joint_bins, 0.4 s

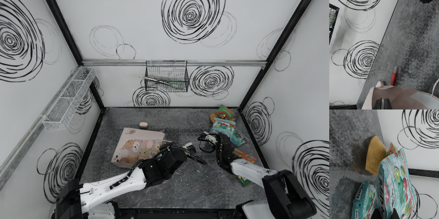R joints 17 84 33 26 31 -70, 398 -273 146, 89 -27 -37, 32 -20 93, 10. L joints -64 79 60 -17 -44 35, 275 20 253, 88 -21 -43, -48 -39 -79, 4. Camera -75 64 892, 67 0 -74, 0 -100 1

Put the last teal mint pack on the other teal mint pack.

112 161 164 106 161 159 19 128 128 128 128 128 128 0
